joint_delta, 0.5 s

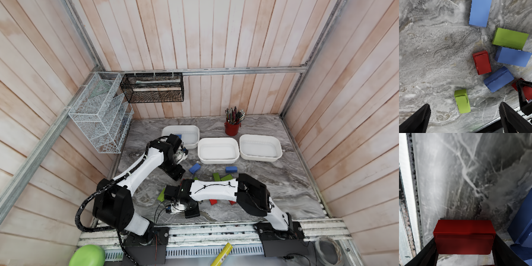R joints 75 127 97 -61 0 -23, 107 97 25, -1 -1 -100, 99 16 -1, 63. L joints -25 88 70 -68 1 15, 253 182 127, 6 -5 -100, -65 -76 0, 82. Camera -121 48 897, 63 0 -78, -3 -100 -2

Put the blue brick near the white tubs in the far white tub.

R492454532424499474459 L477521490585513500472
